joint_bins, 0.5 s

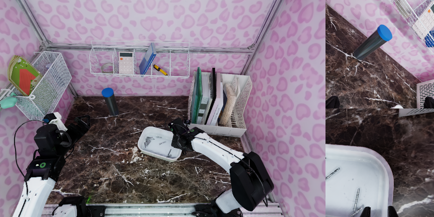R joints 33 87 59 -41 14 46, 303 -153 99, 41 0 -91, -23 -97 -10, 18. L joints 3 44 43 -18 9 -42, 305 298 282, 94 -9 -34, 17 -72 67, 92. Camera -107 -46 876, 64 -1 -77, -1 -100 1

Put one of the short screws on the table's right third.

129 153 169 106 113 61 53 128 128 128 128 128 128 255
